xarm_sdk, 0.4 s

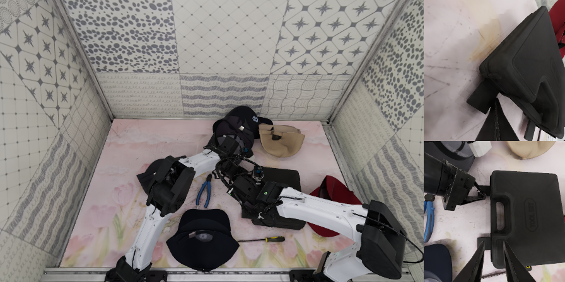R 247 -103 110, 52 -14 -84, -13 -99 9, 32. L 364 -89 25, -10 -68 -72, -69 -47 55, 0. Camera -109 69 884, 63 -1 -78, 0 -100 1
right.set_servo_cartesian([246.6, -103.4, 110.1, 174.0, -32.0, -4.1])
right.set_gripper_position(291)
left.set_servo_cartesian([364.1, -89.3, 25.0, 142.9, -25.0, -37.7])
left.set_gripper_position(0)

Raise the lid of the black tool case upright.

right.set_servo_cartesian([265.9, -108.7, 117.7, 178.3, -39.7, -5.5])
right.set_gripper_position(296)
left.set_servo_cartesian([370.7, -84.7, 7.4, 145.5, -24.3, -37.4])
